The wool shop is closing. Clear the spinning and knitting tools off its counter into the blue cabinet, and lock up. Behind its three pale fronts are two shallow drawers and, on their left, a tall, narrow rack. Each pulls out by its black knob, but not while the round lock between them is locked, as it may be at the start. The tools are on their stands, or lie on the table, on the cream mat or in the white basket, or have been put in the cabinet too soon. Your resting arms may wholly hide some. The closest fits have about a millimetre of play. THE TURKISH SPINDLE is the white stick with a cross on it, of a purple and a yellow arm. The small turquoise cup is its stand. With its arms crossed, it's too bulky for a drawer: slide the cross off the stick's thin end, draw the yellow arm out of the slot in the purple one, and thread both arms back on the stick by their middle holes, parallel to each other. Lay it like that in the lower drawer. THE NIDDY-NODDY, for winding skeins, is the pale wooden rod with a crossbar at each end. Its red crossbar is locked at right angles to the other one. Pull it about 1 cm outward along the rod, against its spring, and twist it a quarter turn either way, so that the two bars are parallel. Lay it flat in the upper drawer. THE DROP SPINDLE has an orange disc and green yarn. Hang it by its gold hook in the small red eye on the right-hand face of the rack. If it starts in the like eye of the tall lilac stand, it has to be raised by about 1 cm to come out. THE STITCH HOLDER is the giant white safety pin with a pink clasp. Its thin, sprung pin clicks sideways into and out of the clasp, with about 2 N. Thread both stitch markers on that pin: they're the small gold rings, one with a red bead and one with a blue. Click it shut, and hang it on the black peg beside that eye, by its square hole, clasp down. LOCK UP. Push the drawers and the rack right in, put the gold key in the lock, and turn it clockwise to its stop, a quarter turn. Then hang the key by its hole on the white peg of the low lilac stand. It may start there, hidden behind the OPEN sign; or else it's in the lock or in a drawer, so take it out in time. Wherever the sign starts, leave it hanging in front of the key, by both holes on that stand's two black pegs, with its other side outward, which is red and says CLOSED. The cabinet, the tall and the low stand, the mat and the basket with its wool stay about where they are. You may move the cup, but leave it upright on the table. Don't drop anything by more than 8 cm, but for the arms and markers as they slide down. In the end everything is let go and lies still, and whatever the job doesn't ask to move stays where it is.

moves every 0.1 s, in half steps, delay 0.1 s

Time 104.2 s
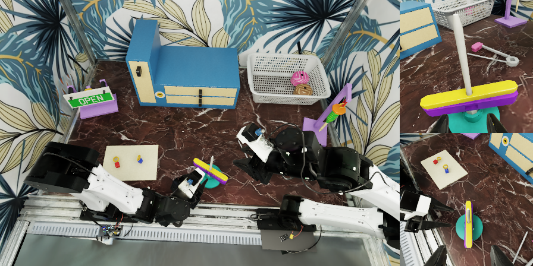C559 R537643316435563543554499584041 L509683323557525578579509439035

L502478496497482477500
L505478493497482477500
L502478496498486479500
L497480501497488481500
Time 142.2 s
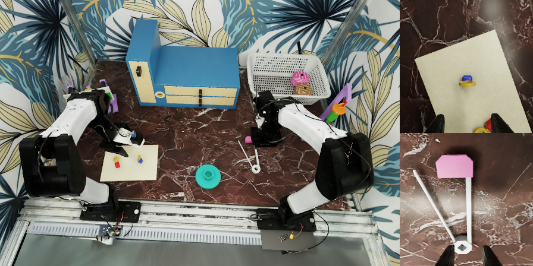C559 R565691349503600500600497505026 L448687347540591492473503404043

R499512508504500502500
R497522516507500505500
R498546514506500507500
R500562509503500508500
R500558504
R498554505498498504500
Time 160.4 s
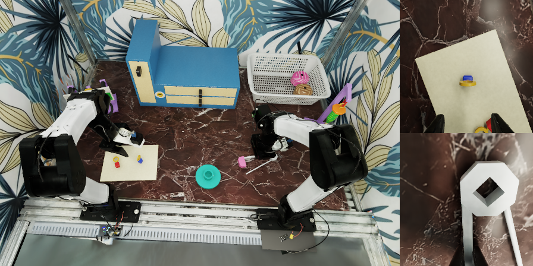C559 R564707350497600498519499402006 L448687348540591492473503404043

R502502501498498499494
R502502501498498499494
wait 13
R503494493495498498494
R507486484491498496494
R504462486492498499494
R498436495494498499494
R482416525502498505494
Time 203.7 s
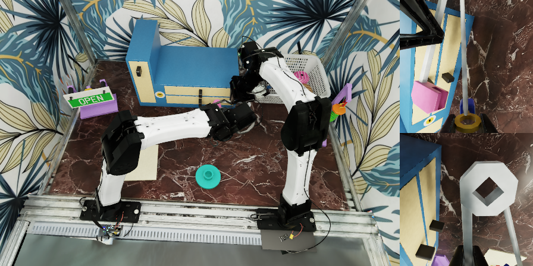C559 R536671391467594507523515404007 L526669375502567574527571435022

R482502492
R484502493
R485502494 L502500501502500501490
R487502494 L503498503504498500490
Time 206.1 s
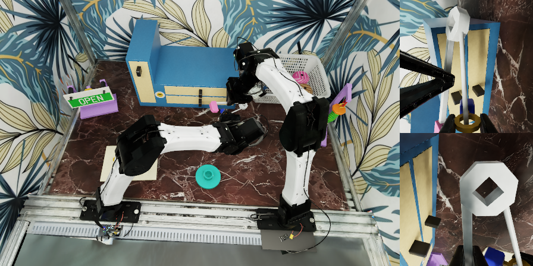C559 R533672390467594506525515404007 L534671380496537593500593463022

hold
hold
hold
L500500500500500500519
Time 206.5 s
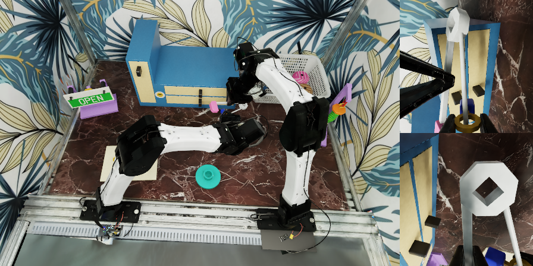C559 R533672390467594506525515404007 L534671380497537593500593463022

L500500500500500500519
L500500500500500500517
hold
hold
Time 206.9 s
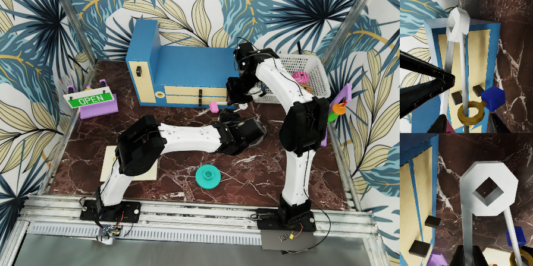C559 R533672390467594506525515404007 L534670380497537593500593463039

hold
L498502499
L498502499499500502500
L497498492
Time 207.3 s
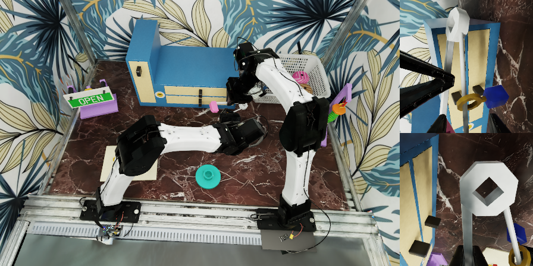C559 R533672390467594506525515404007 L534671380496537593499593463039

L496494483498500504500
L489486467
L481480454
L456472446
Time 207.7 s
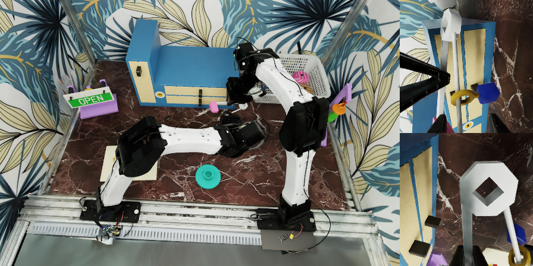C559 R533672390467594506525515404007 L534672376497537593496593462039

L434464442500496500500
L439456460501494498500
L435458469500488491500
L424470469497482488500
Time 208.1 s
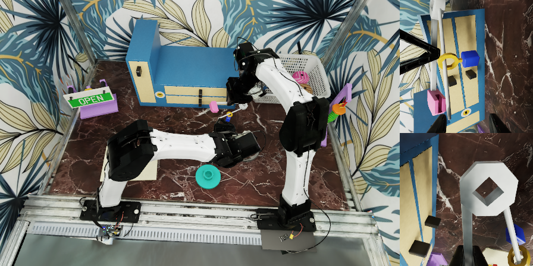C559 R533672390467594506525515404007 L527670368496538592495592462039

L431482474497484492500
L431484474495478481500
L430488476494470469500
L418496473492462464500
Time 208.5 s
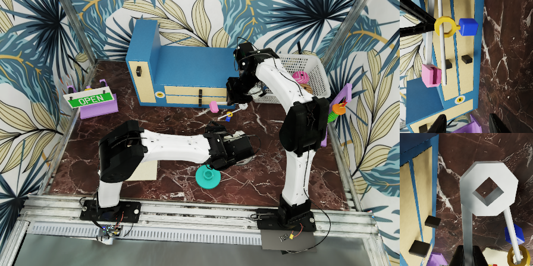C559 R533672390467594506525515404007 L518670365489541591504591459039

L410502471489458460500
L407508468485456459500
L403512466484456458500
L406512465482454457500
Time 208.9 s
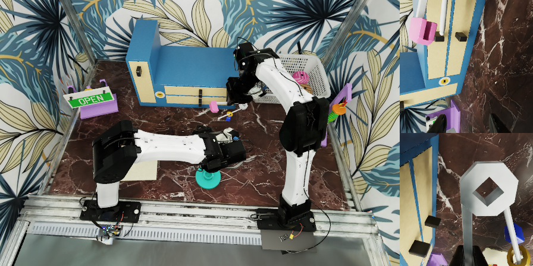C559 R533672390467594506525515404007 L506672361481547586528587459039

L405512467482454457500
L407512468482452457500
L405514467481452459500
L406514465481452459500
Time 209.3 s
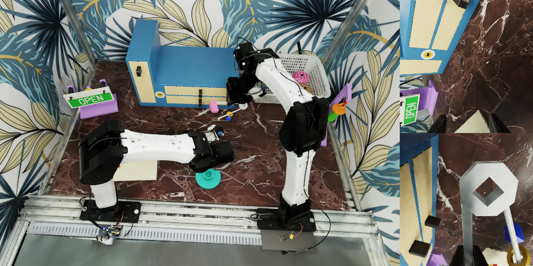C559 R533672390467594506525515404007 L492675357474556579552576462039

L406516465482452461500
L407516463481454463500
L408516462481454463500
L408516460480454465500
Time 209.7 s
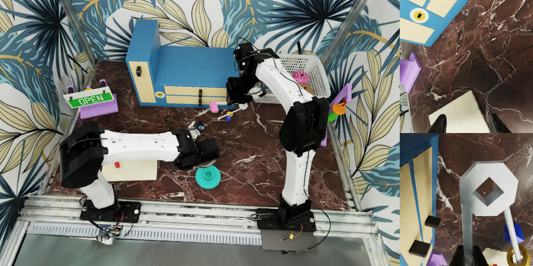C559 R533672390467594506525515404007 L478679353470566569573562471039

L410516461480454465500
L413518460479456464500
L413520460479456464500
L416520458479456464500
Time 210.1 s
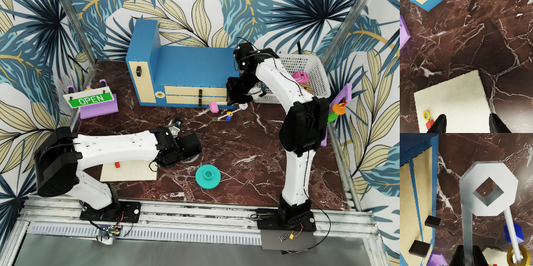C559 R533672390467594506525515404007 L466682349469575559586548483039

L422520459479458464500
L425522458479460464500
L427522457479460464500
L432522457479462463500
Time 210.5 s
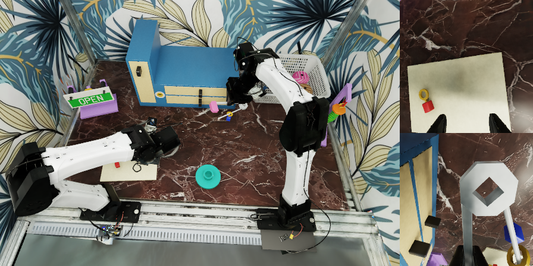C559 R533672390467594506525515404007 L450686344472585545595530503039

L436522457479464463500
L438522457479466463500
L445520461480472465500
L464516467483484473500
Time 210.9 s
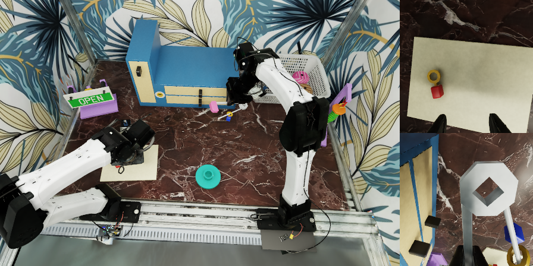C559 R533672390467594506525515404007 L437689339478591535596513526039

L475514472486492478500
L479512473488496484500
L476510474489494486500
L482508477490496487500
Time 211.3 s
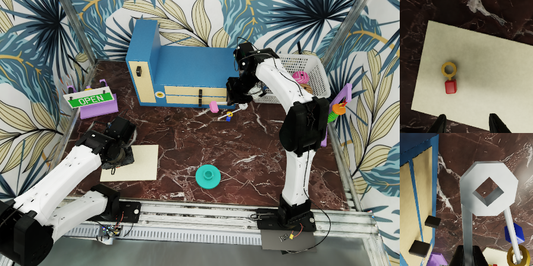C559 R533672390467594506525515404007 L431691336482594530594507534039

L490506478490498487500
L495506481491500490500
L495506481493502490500
L494506480493500490500
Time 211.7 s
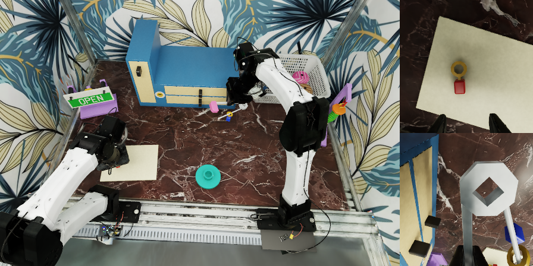C559 R533672390467594506525515404007 L429692336485595528593504537039

L491504481493498490500
L495504482493498490500
L501504483494502493500
L505502485494504493500
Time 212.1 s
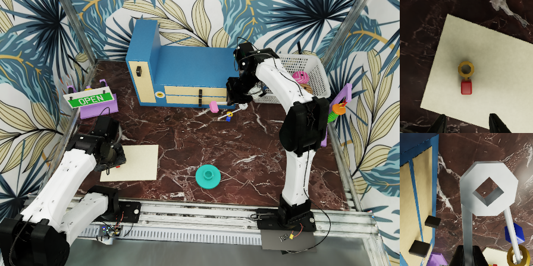C559 R533672390467594506525515404007 L426693335485595526592503540039

L506502485496504494500
L506500485496502494500
L506500485496502494500
L506500485496502494500
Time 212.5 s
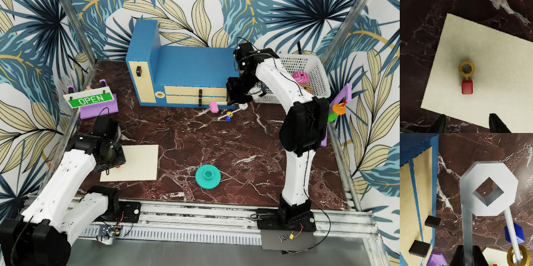C559 R533672390467594506525515404007 L427693334486595526592503539039

L506502487495500496500
L504502491
L502502495
hold
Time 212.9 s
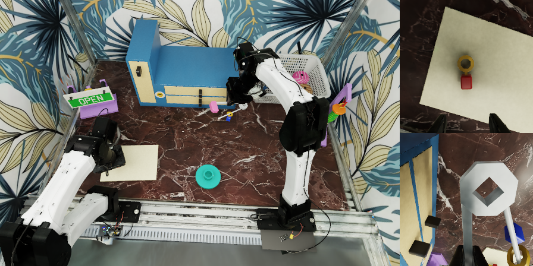C559 R533672390467594506525515404007 L427693333488596525592502538039

hold
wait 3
L498504514507498499500
L498512530512498499500
L495530535509498500500
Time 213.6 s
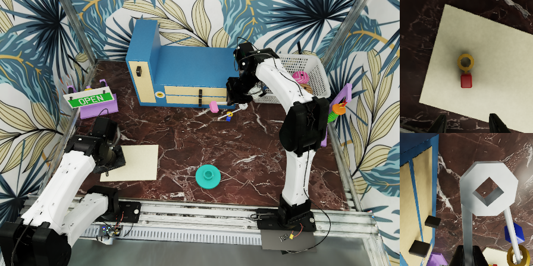C559 R533672390467594506525515404007 L427694333488596525592501539039

L492540538509498500500
L493534532506500501500
L494530528506502501500
L496524524506502501500
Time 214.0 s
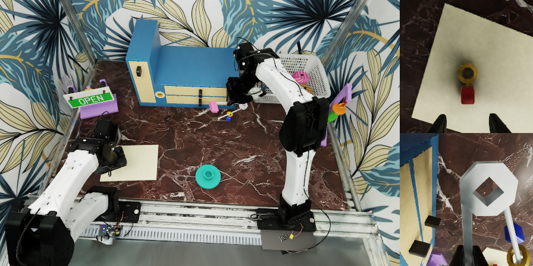C559 R533672390467594506525515404007 L426700335487596525591501541039

L496524520
L495522515
L496518514504502500500
L497518512502502501500
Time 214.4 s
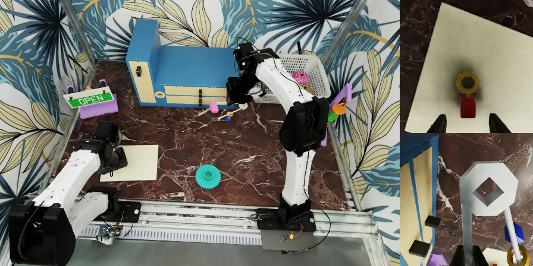C559 R533672390467594506525515404007 L426704336487596524591502541039

L497518512
L498514510
L498512510
L498510510
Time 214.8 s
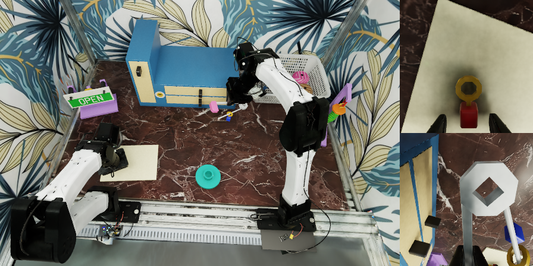C559 R533672390467594506525515404007 L425707336487596523591502541039

L497506512
L498504510
L497502507
L498502505
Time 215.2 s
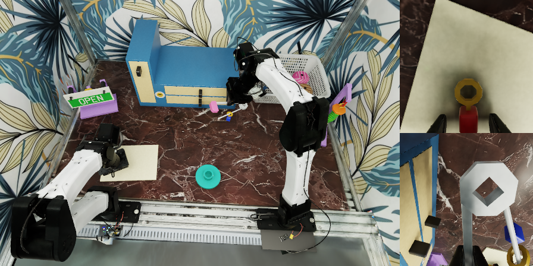C559 R533672390467594506525515404007 L425707337487596524591502541039

L498502505
L498500505
L498500505
hold
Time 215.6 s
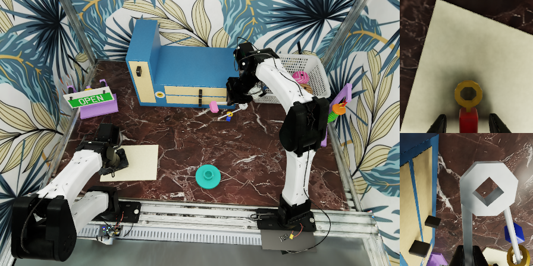C559 R533672390467594506525515404007 L425708337487596525591502541039

hold
hold
L500500500498500499461
L500500500498500499461
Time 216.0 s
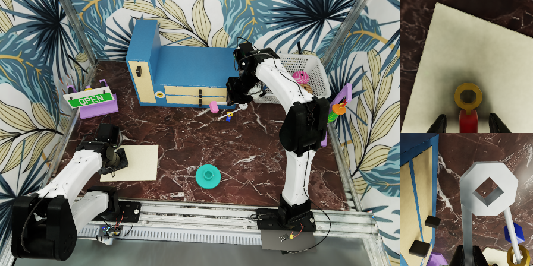C559 R533672390467594506525515404007 L425708338487596525592502540019

L500500500498500499481
L500498500500500500486
L502498501500500500486
L500498500500500500486
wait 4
R499506482496496509494 L500494491496500500490
R499512467490492518494 L499488482491500500490
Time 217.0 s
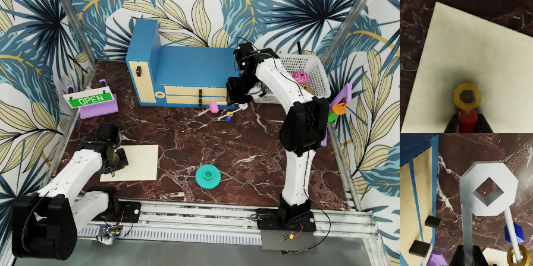C559 R533672389467594506525514404007 L425708338487596525592502540015

R508518453487492520494 L502464490496502500490
R513516451489492521494 L507440503503502499490
R513508471495494515494 L524426519517510496490
R507498490500496511494 L540426522525514493490
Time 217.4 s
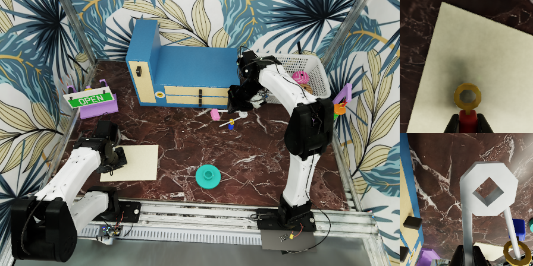C559 R535676381460592497527508404007 L426701338488596526592501539015

R498492504503496508494 L562446518528522491490
R498496504502496505494 L573460519531524490490
R501496503 L580468522533526489490
R501496503 L579468528539526486490
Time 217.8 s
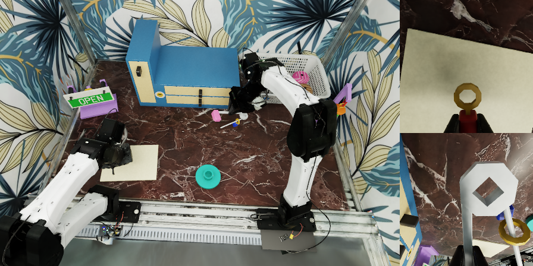C559 R535675381458591497528510404007 L438694341499592540597492521015

R503498503 L578470532541524485490
R503498503 L579472535543522486490
L582468536544522484490
L586464538545524483490
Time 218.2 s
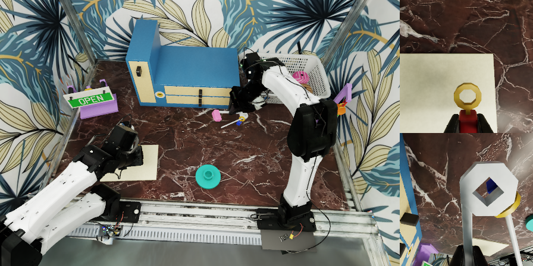C559 R535675381457590497528510405007 L452691344514583554599483499015

L556466536537512486490
L560460537539512482490
L569458537541516481490
L586456533546526481490
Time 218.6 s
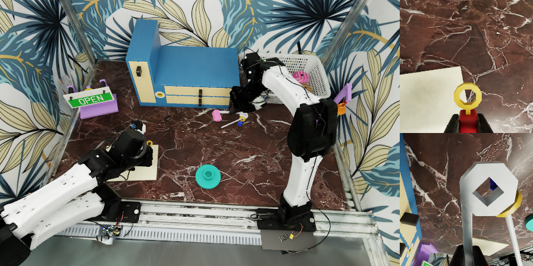C559 R535675381457590497529510405007 L462688347526573563596478486015

L592450534548528480490
L593444537551530479490
L596440536552530477490
L597436532553532475490
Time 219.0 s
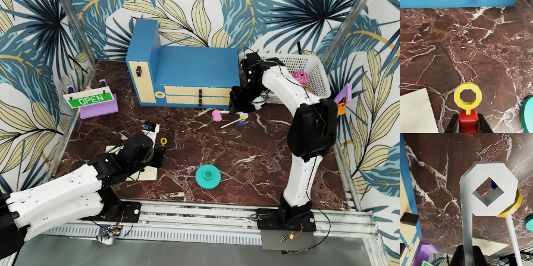C559 R535675381457590497529510405007 L475685350542560568591476465015

L599432528553536473490
L599428524553538473490
L601424518553540473490
L603422515554542471490
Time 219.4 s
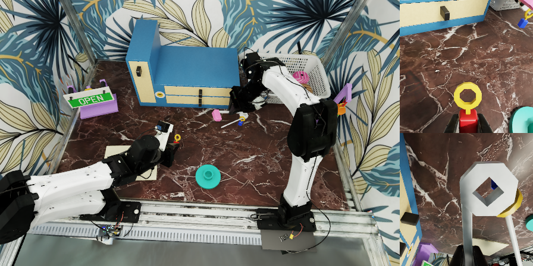C559 R535675381457590497528511405007 L488683354555547569583481447015

L602422512554542471490
L599426509553542473490
L596424505553542473490
L595426507553542473490
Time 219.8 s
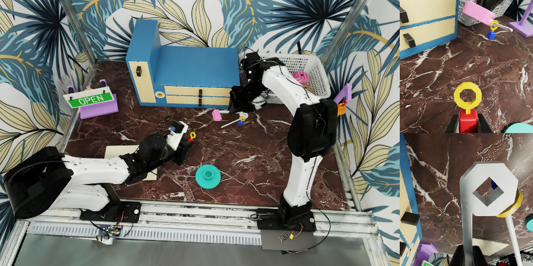C559 R535675381457590497528511405007 L502683357570534563570488430015

L592422510551540474490
L572418510544530474490
L560420513539522476490
L548434515533518480490
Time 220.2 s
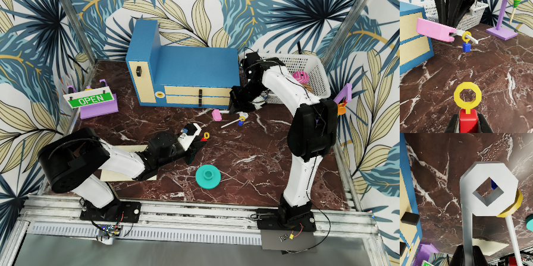C559 R535675381457590497528511405007 L513680358581522555557496418015

L546452516527514483490
L532458512522510486490
L526460509517508486490
L525460509515506487490
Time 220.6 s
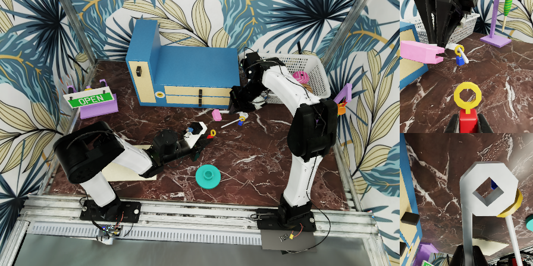C559 R535675381457590497528511405007 L518679360583518552553500415015

L526464511515506487490
L523468512514506489490
L520470509511504490490
L518468510511504490490
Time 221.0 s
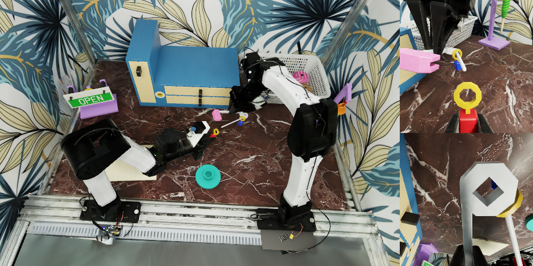C559 R535675381457590497528511405007 L521679361584517551552501414015

L519468511510502487490
L516472509509502489490
L511472505509502489490
L507466503509502489490
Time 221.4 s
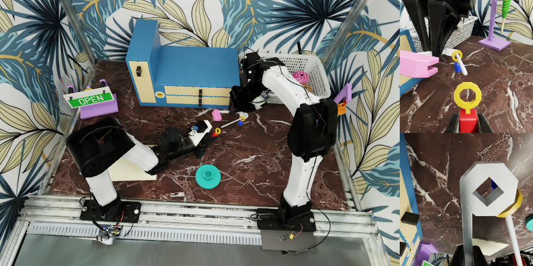C559 R535675381457590497528511405007 L522680362585516551551501414015

L507464503509502489490
L507466503509502489490
L507466503509502489490
L507468503508502491490
L505478502508502492490
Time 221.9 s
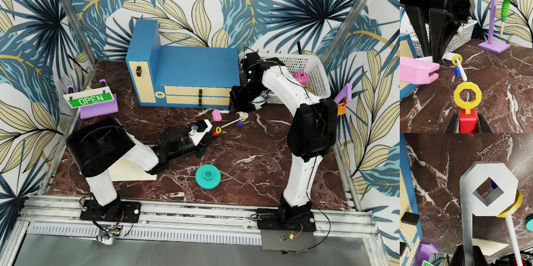C559 R535675381457590497528511405007 L523677363585512551551502414015

L502488501
L500496500
hold
L500508500
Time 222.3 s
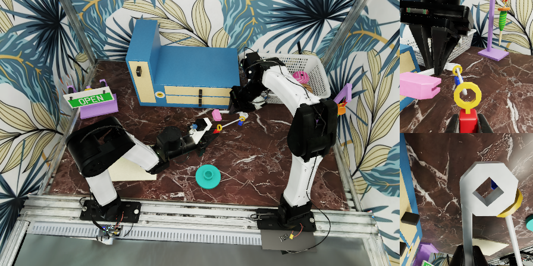C559 R535675381457590497528511405007 L523674363586508550550503414015

L498508499
L498506499
L498506499
L498506499
L498504499
L498504499
L498504499
L499506497
L499508497
L499512497
L496514498
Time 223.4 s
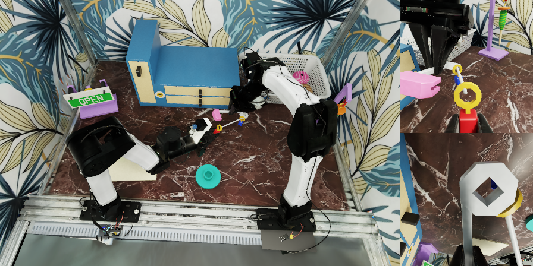C559 R535675381457590497528511405007 L523675363586509550550503414015

L496512498
L497506497
hold
hold
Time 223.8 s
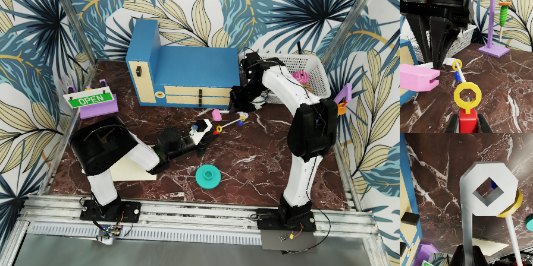C559 R535675381457590497528511405007 L523677363586510550550503414015

hold
R498500499
R493500497
R489500495500498500494
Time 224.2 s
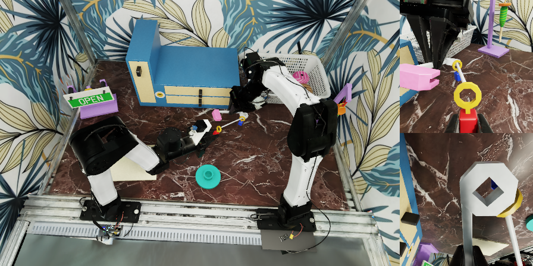C559 R535675381457590497528511405007 L523677363586510550550503414015

R488500493500496500494
R484500491
R481500489500494500494
R479500489500494500494
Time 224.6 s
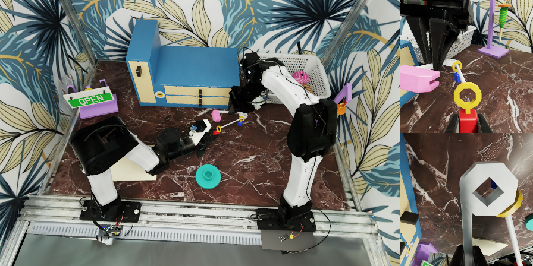C559 R534675381457590497530511405007 L523676363586509550550503414015

R481500489500494500494
R481500489
R484500491500496500494 L503504503
R487500494 L506506507
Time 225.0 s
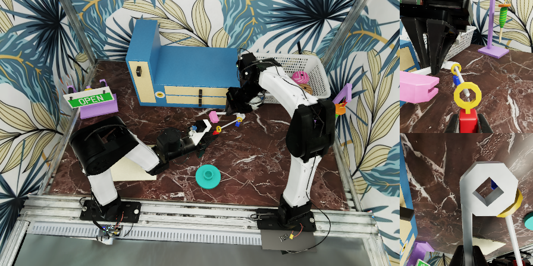C559 R531675379458590496532511406007 L523677363586510550550503414015

R491500496 L510508511
R493500497 L514502513
R493500497 L517502516
R493500497 L516500514
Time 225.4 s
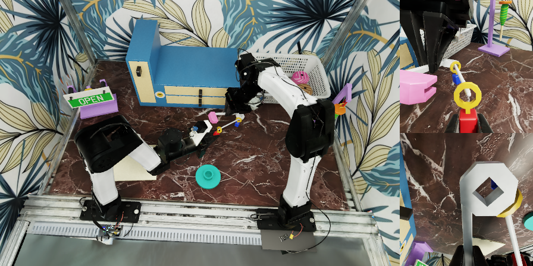C559 R531675379458591496532511406006 L524679364586510550550503414015

R493500497 L514500513
R495500498 L513502515
L512500512
L509498510
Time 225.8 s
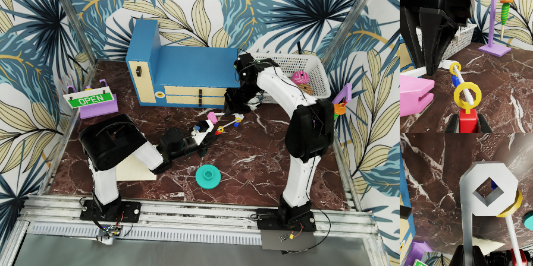C559 R531675379458591496533511406007 L526680365586510550550503414015

L506496507
L506496507
L506496507
L506496507
L504498506
L502500505
